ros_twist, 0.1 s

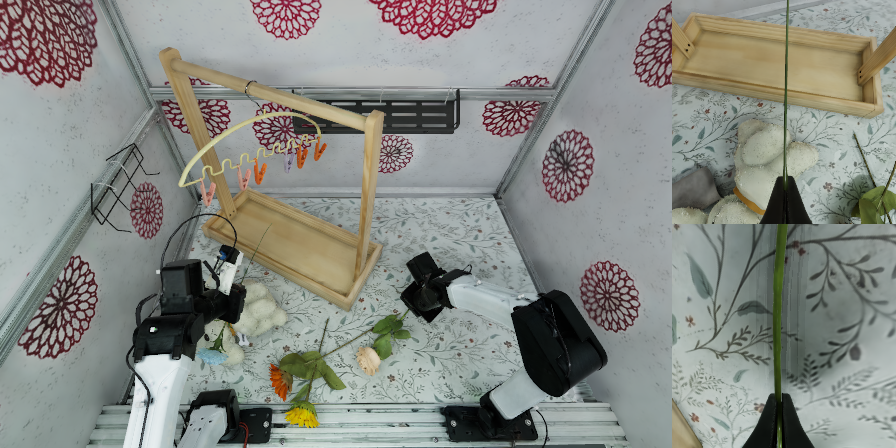R 288 -167 28, 26 12 -96, -70 -66 -27, 4. L 234 272 232, 68 -26 -69, -34 -94 1, 1. Camera -122 59 891, 64 -1 -77, -1 -100 0

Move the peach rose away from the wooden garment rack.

right_twist: {linear: {x: 0.000, y: 0.000, z: 0.000}, angular: {x: 0.00, y: 0.00, z: 0.00}}
right_gripper: {position: 0.000}
left_twist: {linear: {x: 0.000, y: 0.000, z: 0.000}, angular: {x: 0.00, y: 0.00, z: 0.00}}
left_gripper: {position: 0.000}
